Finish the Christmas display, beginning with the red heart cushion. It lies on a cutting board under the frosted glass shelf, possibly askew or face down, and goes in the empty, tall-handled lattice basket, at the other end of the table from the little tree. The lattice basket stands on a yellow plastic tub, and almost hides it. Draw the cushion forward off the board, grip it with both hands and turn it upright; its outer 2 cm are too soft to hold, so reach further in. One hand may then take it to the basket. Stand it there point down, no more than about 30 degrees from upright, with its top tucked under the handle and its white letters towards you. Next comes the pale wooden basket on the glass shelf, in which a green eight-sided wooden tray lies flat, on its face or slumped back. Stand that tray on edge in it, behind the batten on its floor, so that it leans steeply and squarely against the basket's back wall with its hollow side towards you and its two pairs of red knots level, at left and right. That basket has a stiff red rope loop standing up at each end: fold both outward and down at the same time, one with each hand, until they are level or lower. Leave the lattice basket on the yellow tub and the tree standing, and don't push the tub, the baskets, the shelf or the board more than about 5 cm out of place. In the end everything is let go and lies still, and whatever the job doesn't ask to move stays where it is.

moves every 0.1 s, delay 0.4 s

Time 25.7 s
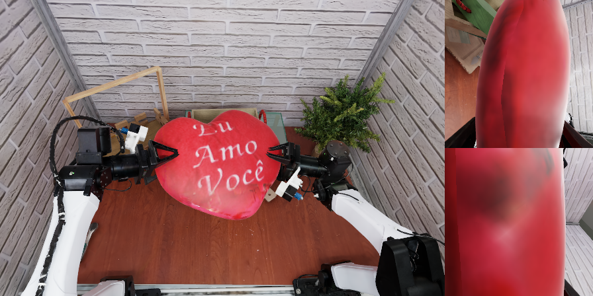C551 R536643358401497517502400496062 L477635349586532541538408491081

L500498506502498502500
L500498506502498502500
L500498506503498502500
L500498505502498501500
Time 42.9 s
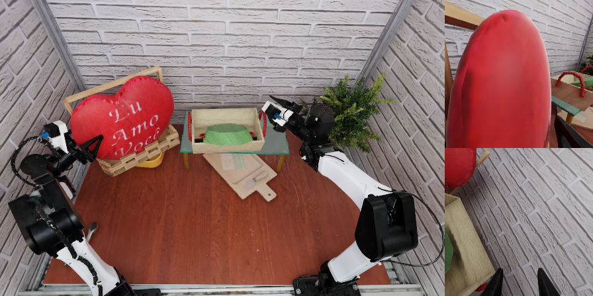C551 R545634409438498579549421537036 L405654389555486582582491444080

L488462483501492501506
L489464484501492501506
L500469479500493500493
L510472474500494500490
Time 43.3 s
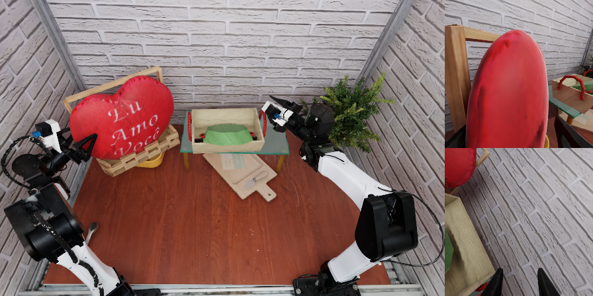C551 R545634409438498579549421537036 L401649386551486585585491447080

L525483474500497498478
L534496476498498496483
L530504484498499495491
L533508493496500492500
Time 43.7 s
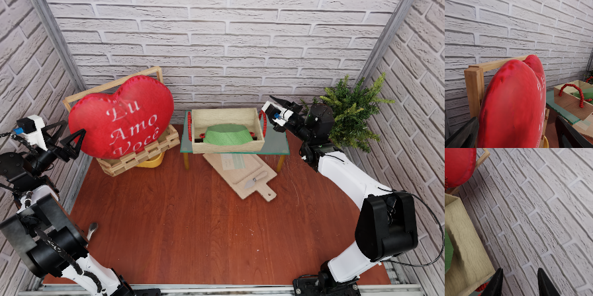C551 R545634409438498579549421537036 L398638380546486588588491453079

L538510499496501490500
L541512501495501489500
L541512503495501488494
L539512504494501487494
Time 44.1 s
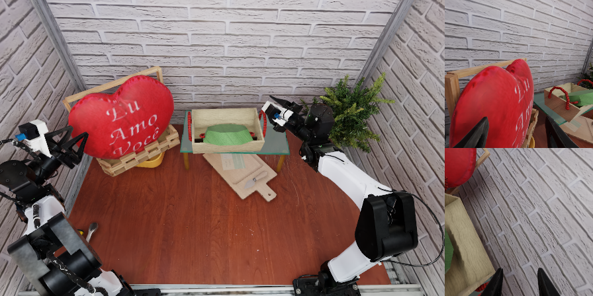C551 R545634409438498579549421537036 L407635372545486588588489453061

L539514506493501486500
L539516504492501485500
L539515502492502485500
L534514500493502486500
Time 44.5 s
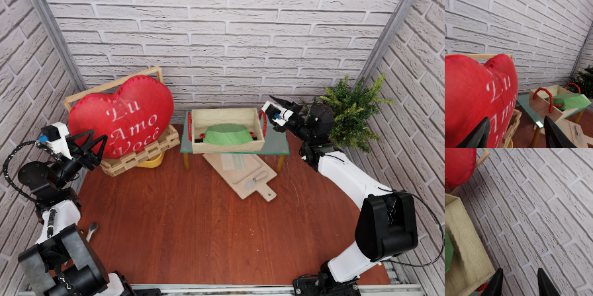C551 R545634409438498579549421537036 L421638373549485586583478449057

L535513499493502486493
L536512498493503486493
L535508496494503488500
L535505496495502488500
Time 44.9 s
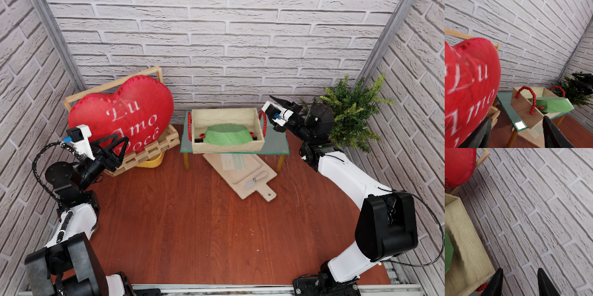C551 R545634409438498579549421537036 L436643374552485584575461447055

L536505496495502488500
L537507496495502488500
L537507496495501488493
L536507496495500488493
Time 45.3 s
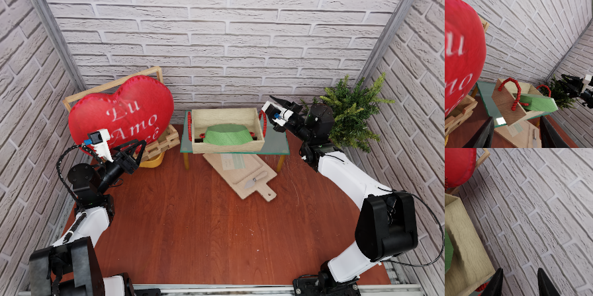C551 R545634409438498579549421537036 L448648375556486582564445447049

L538508497495499488500
L537509498494498488500
L536511499493498487500
L535512499493497487500
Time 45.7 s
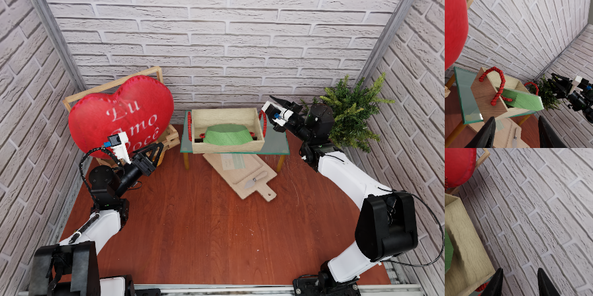C551 R545634409438498579549421537036 L462650374559485579553433448044

L521509500496496491500
L521508500496497491493
L524508500495498490493
L532509500494499489500
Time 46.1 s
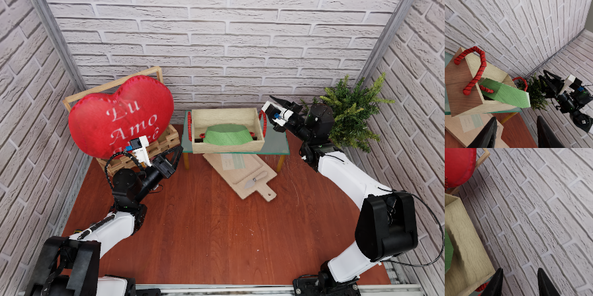C551 R545634409438498579549421537036 L477653373561484578541422452043

L537509500494502487500
L533503504496501486500
L528498506498500486500
L518492503500499489500
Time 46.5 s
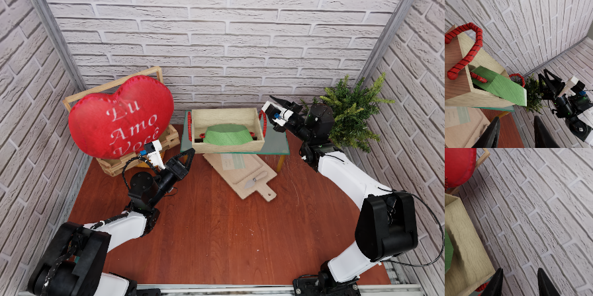C551 R545634409438498579549421537036 L487658373560485579532415459037

L514490502501499490494
L512490502502500491494
L515494502501501492500
L514497501501501494500
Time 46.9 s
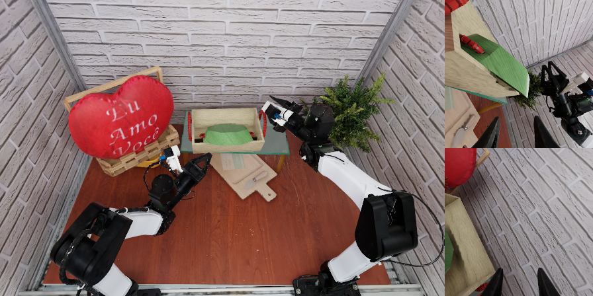C551 R545634409438498579549421537036 L499664374562487578521408468037

L511495499502501495500
L510494499502500496500
L509495499502500496500
L510496499502500496500
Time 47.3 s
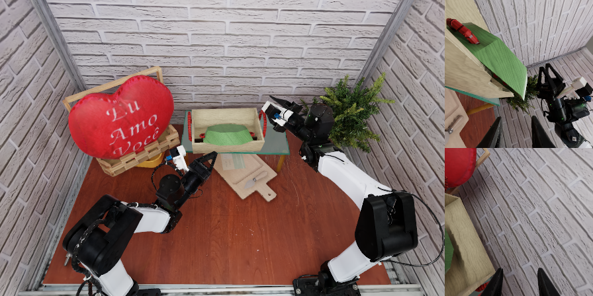C551 R545634409438498579549421537036 L504664376561483577512405470031

L510497499502501497500
L507497499
L504495498
L502495497
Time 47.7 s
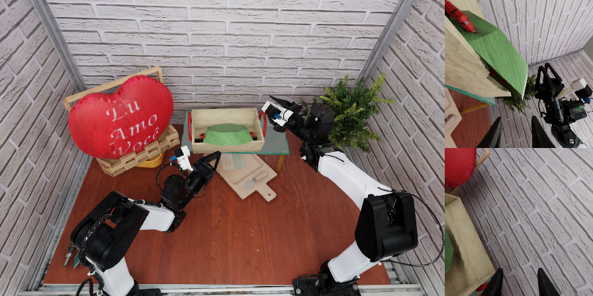C551 R545634409438498579549421537036 L507664376561481577507404471031

L502495497
L502496497
L503496497
L502497497
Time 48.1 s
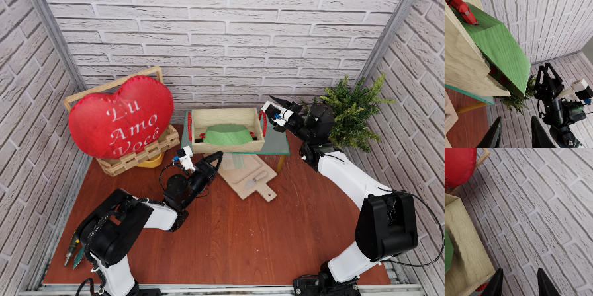C551 R545634409438498579549421537036 L508664377561481577505404472031

L501498498
hold
hold
hold
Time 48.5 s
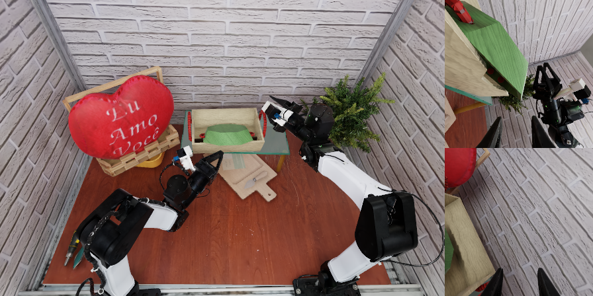C551 R545634409438498579549421537036 L509663376561479576504404471031

hold
L505501502500499497507
L509500504500498494507
L512497512500499495500
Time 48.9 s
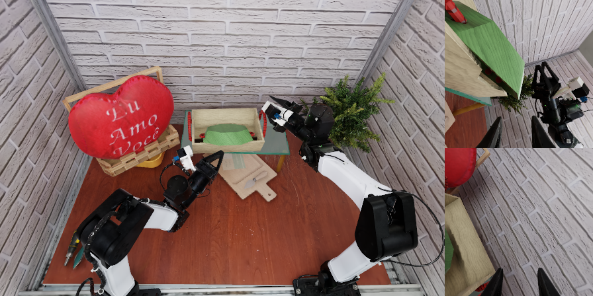C551 R545634409438498579549421537036 L509663376561478576505405469031

L510491518500499495500
L506487522500499496500
L506492520
L505500519497500499500
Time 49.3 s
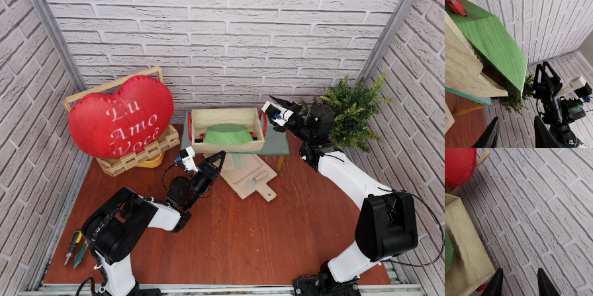C551 R545634409438498579549421537036 L511664377560478576504405469037

L503507514495500500500
L502508513495500501500
L501506512495500500500
L501504513496500500500
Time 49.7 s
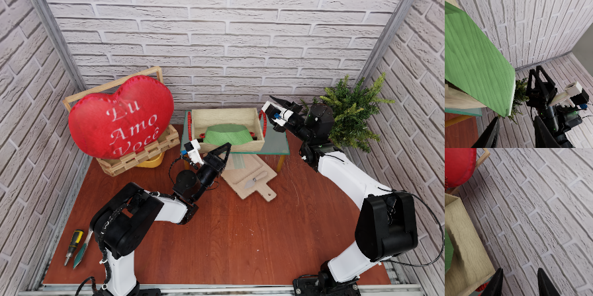C551 R545634409438498579549421537036 L515658382559472576500406465037

L501504514496500500500
L501506514495500500500
L501506513495500500500
L500507510495500500500
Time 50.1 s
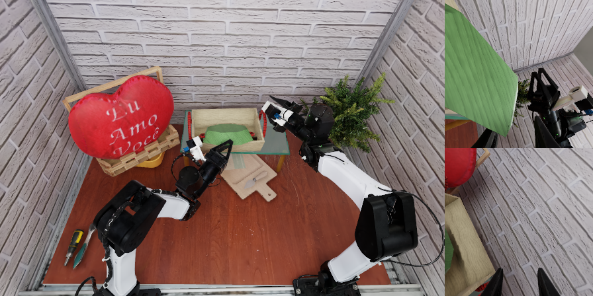C551 R545634409438498579549421537036 L516658384559472576500406465037

L499507507496501500500
L498507506496500500500
L498507506496500500500
L499506505496501500500
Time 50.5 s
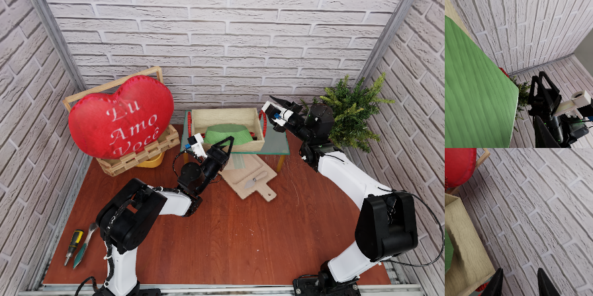C551 R545634409438498579549421537036 L517657387558472576501406465037

L499506505496501500500
L499505504497501500500
L500504502
L502502500
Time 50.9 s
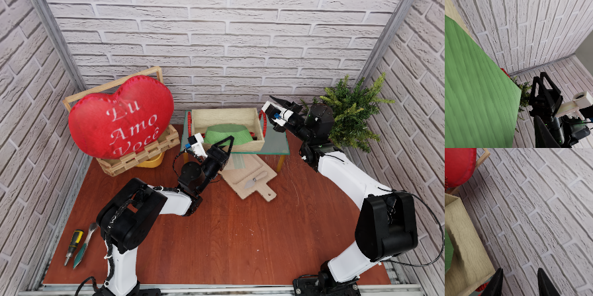C551 R545634409438498579549421537036 L517658388558473577501406466037

hold
hold
hold
hold
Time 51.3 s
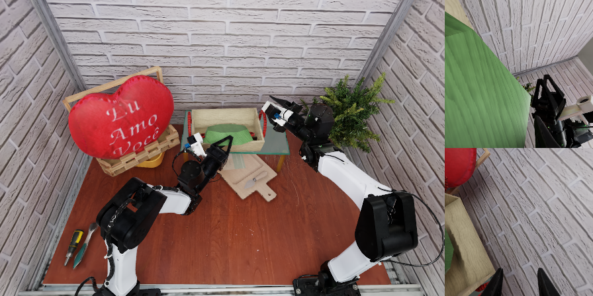C551 R545634409438498579549421537036 L516659389558475577501405469037

hold
R498500500501501501500 L500499500500500500463
R496500500502501502500 L500499500500500500463
R494501500503502503500 L499491507500499500485
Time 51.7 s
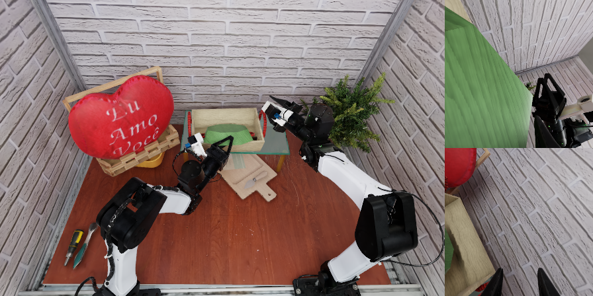C551 R545634409438498579549421537036 L517659389559475577500405469037

R495503500503503504500 L500497513495500503493
R496506500502504504500 L500490517494500503494
R497507500502504504500 L500485517494500503494
R497506499502505503500 L499480512495500502495
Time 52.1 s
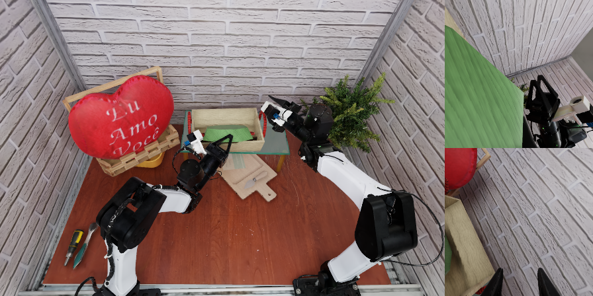C551 R544633409438497578550421536036 L516655389558470576499407464008

R496506499502505503500 L498474507497499501495
R496505500502505503500 L495469506496499500495
R497504501502504504500 L493464507496499498495
R498504502501504503500 L490463512492499495495
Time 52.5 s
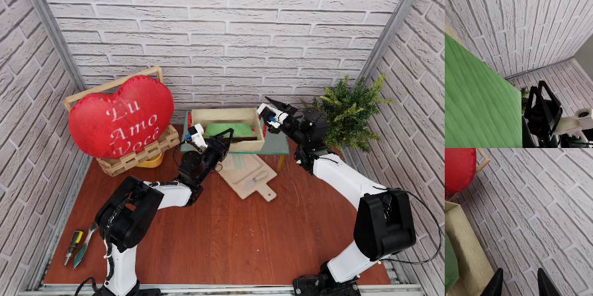C551 R541634408438493578552422534036 L517652394559474577500405467006

R497505502501504502500 L487462516489498493495
R495506500500503501500 L485464520486497491495
R494508499 L484465522483497490495
R497508500499502500500 L486469513489497491495
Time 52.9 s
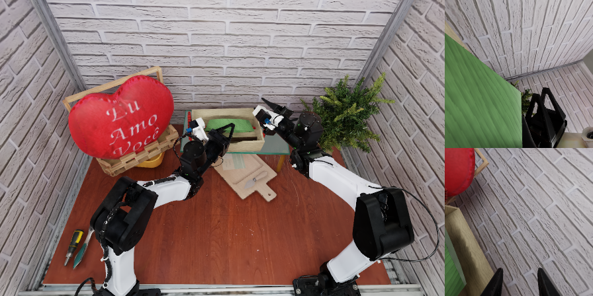C551 R538635407440490579554422532036 L518650398559482578502403476006

R495512499498502498500 L486472512489497491495
R494513499497502497500 L488474510490498491495
R492515498497501496500 L488475511489498491495
R492516500497501495500 L489477510490498492495
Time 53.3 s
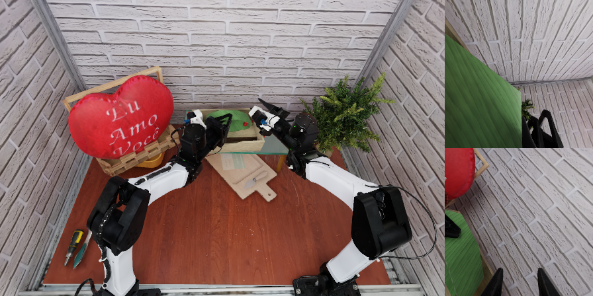C551 R535635407440489579555422531036 L515646406557494582497400494006

R494516502497502495500 L492479508493499493495
R494515503497502496500 L494481507495499494495
R494512502497502496500 L495482507496499495495
R495509502498502496500 L495483507497499495495
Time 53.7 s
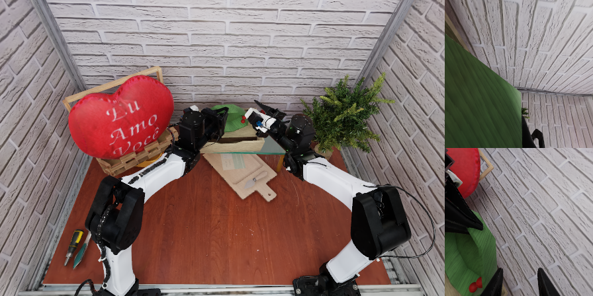C551 R532636406439491579554422532036 L512644411554503584491401509006

R495507502498502496500 L495483507497499495495
R497504503499502497500 L496483506499499495495
R499501504 L497483503501500496495
R501498503 L498484501503500497495
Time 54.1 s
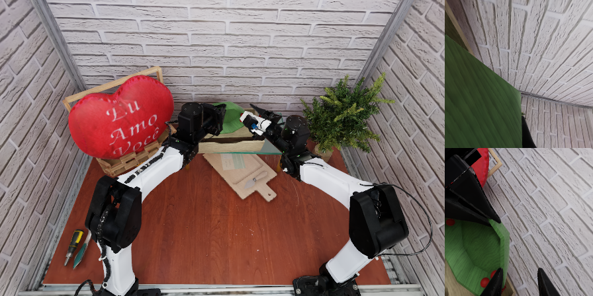C551 R530640406438495579551421535036 L510643413553510584487403519006

R502496503 L499484500503500497495
R502495502 L499484500504500498495
R502495502 L499484500504500498495
R501496502 L499484500504500498495
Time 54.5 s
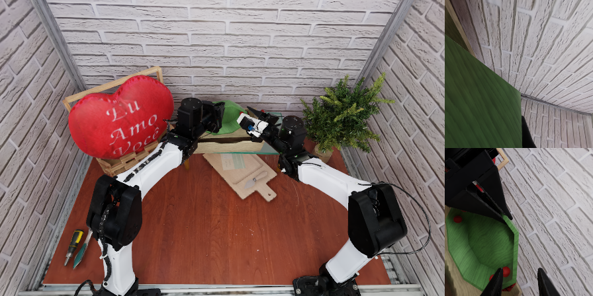C551 R528643405438499578549421537036 L509643415553513584485404524006

R501497501 L499485501504500498495
L499486501504499498495
L499489500504499499495
L499492500503499499495
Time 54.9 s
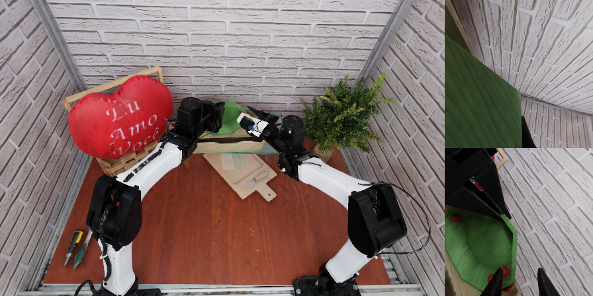C551 R528642406439499579549421536036 L509642415553513583485404525006

L499493500503499499495
L499494500
L499495500
L499497500
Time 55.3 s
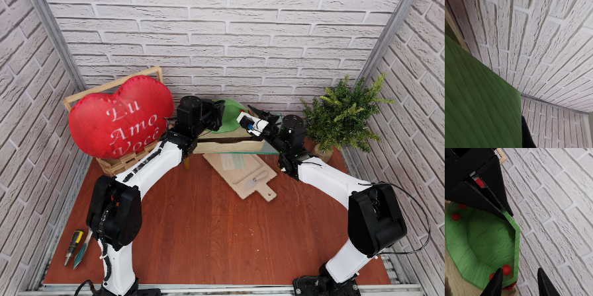C551 R528642406440498580549420536036 L509641415554512584484404524006

hold
hold
hold
hold
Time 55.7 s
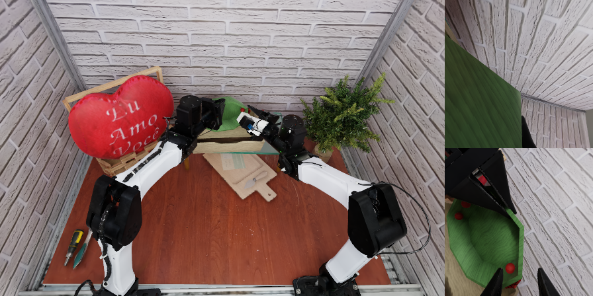C551 R528642406440498580549420536036 L509639415554509584483404522006

R495500508
R491500516500501502500
R492502515
R492505514
R494502513
R493497514
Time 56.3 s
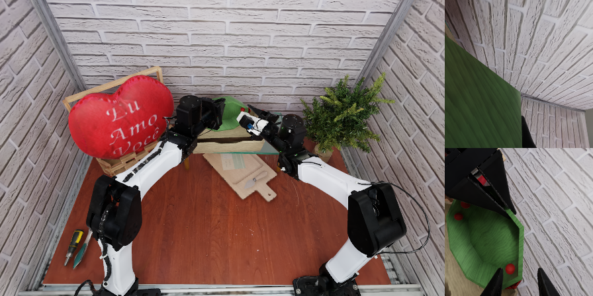C551 R528641407440498580549420535036 L509639415554509584483404521006

R495499510
R496502508
R496503507
R495502509
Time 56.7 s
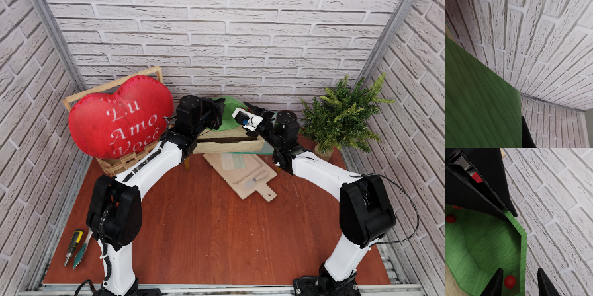C551 R525642412440498580549420535036 L509639415554509584483404521006

R495502509
R495503509
R496503507
R497504504
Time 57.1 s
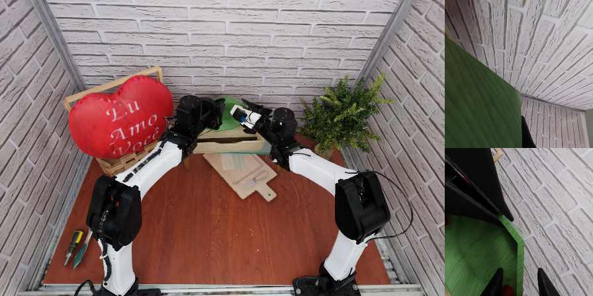C551 R524642415440497580550420534036 L509639415554509584483404521006

R498504502
R499504501
R499504502
R500504502
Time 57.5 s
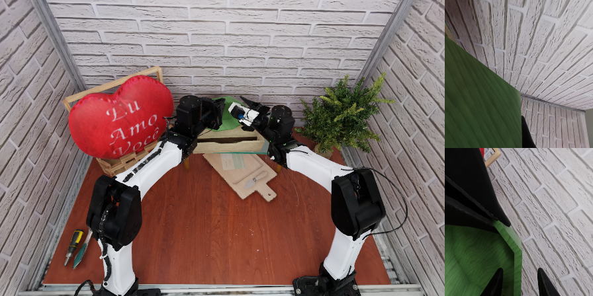C551 R522642417440497580550420534036 L509639415554509584483404521006

R500504502
R500503501
hold
hold
hold
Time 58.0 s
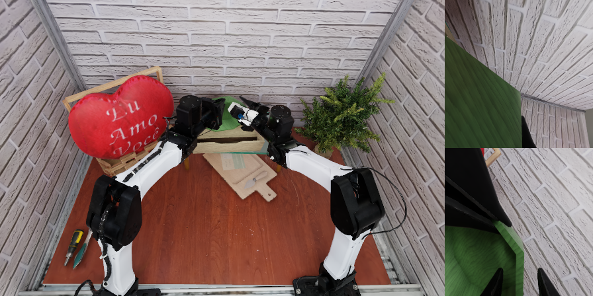C551 R522642417440497580550421535036 L509639415554509584483404521006

R500500500500500501464
R500500500500500500464
R500500500500500500487
R500500500500500500495
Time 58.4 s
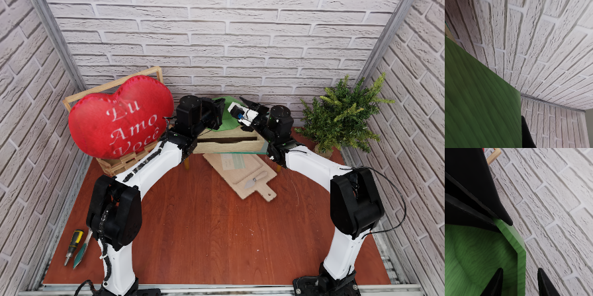C551 R522643417440497580551421535036 L509639415554509584483404521006

R500500500500500500495
R500500500500500500495
L500500499500500500525
L500501499499500500525
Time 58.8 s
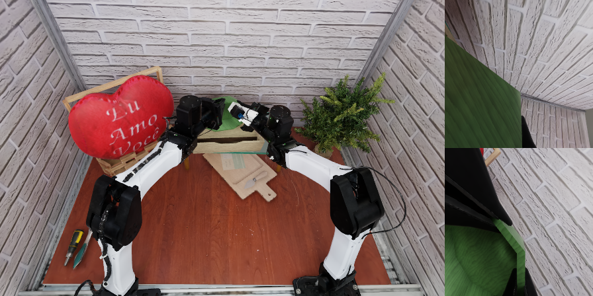C551 R522643418440497580551422536006 L509639415554509584483404521006

L500501499499500500518
R500493499 L501505500
R501493499 L501505500
R501493499 L501505500
R501493499 L499504495
R501493499 L497503489
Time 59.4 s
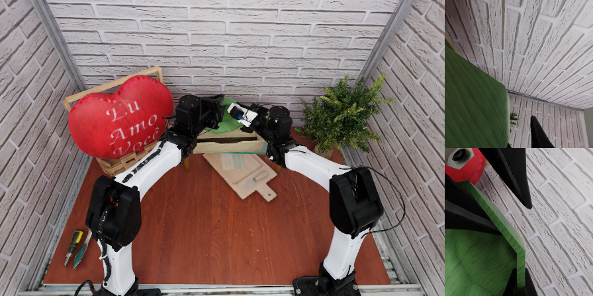C551 R522645418440500580550422537006 L509638415553508584483404520030

R501493499 L493500478
R501493499 L491497471
R501493499 L492497474500501503500
R500494499 L494499481501501505500
R502494506495501500495 L497508491501501512500
R503495514488502500495 L499519496500501518500
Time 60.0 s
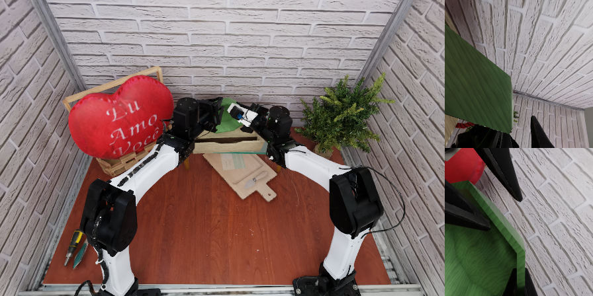C551 R522644418440500580550422537006 L507638410553509584483404521030

R505497521482503500495 L499524498500501525495
R505506523477503501495 L497524498500501528495
R508525525471503500495 L496520498501502530494
R509538525467504499495 L495514498502502530500
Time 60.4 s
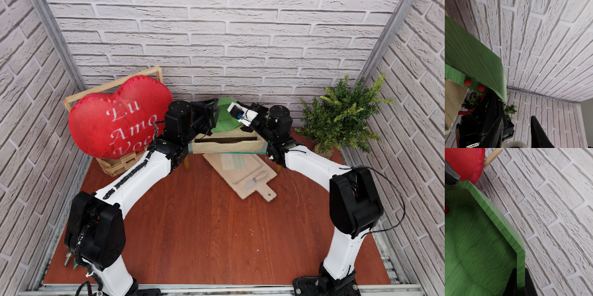C551 R522643418440500580551422537006 L504633404553508584487402517030

R509543522466504500495 L494511497503502531500
R508541517466503500495 L493513496502502531500
R509538514467503501495 L492515496501502532495
R510535512468503502495 L492515496501503532495
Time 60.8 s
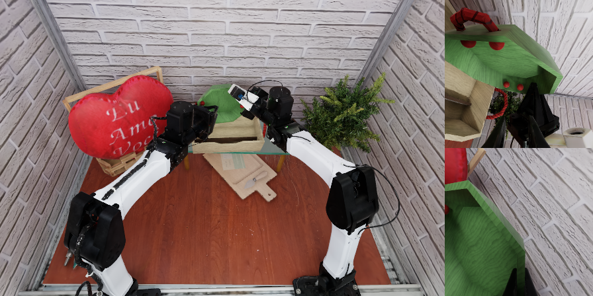C551 R522635425442508581554429545006 L503640403551520584511402517024

R508533505474502501495 L492515496501503532494
R505532499480500500495 L493517496501503532500
R501529494485499500495 L493518496500503532495
R499522495489498500495 L493519496499503533500
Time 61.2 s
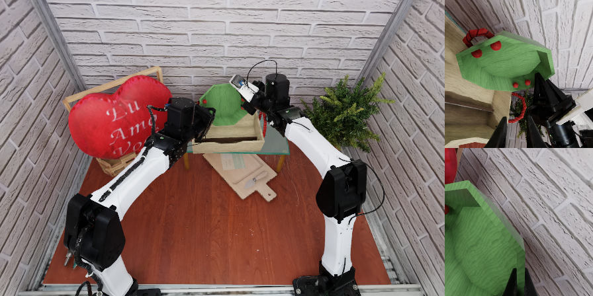C551 R524640432446527580557442558006 L500641403546530584538408513020

R499516497492498501495 L492519497499503533500
R499514498494498501495 L491521498498503533500
R499511499495498501495 L491525499497503533500
R500507500497499501495 L491526500497503534500
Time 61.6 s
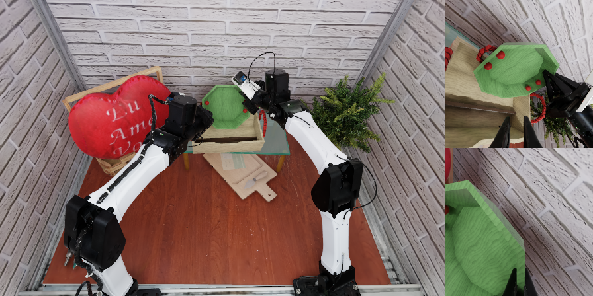C551 R526644433448537577559451564006 L498643401538539584562422508014

R501504500 L491528501496503534495
L491530502495503534495
L494528502495502526500
L494526502495502526500
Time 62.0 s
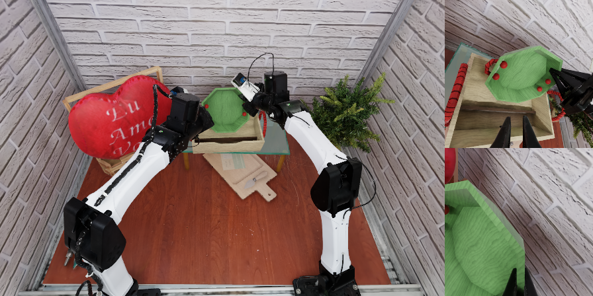C551 R525647432447541574559454567006 L495643400529545584581441504013

L494524502495502526500
L496522503495501523500
L495523502495501524494
L493524502495502527494
